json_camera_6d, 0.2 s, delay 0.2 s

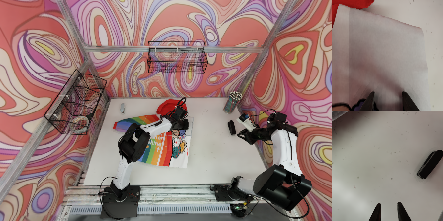R 422 135 773, -34 18 92, 82 -43 38, 19. L 131 107 934, 49 20 85, 87 -10 -48, 30. Camera 878, 0 -64 -77
{"right": {"position": [0.422, 0.135, 0.773], "rotation": [-0.465, -0.885, -0.002, 0.818, -0.430, 0.381], "gripper": 0.019}, "left": {"position": [0.131, 0.107, 0.934], "rotation": [0.014, -0.975, 0.223, 0.871, -0.098, -0.481], "gripper": 0.030}}

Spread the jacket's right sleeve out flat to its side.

{"right": {"position": [0.422, 0.135, 0.773], "rotation": [-0.465, -0.885, -0.002, 0.818, -0.430, 0.381], "gripper": 0.020}, "left": {"position": [0.184, 0.069, 0.881], "rotation": [-0.149, -0.964, 0.219, 0.727, -0.256, -0.637], "gripper": 0.026}}
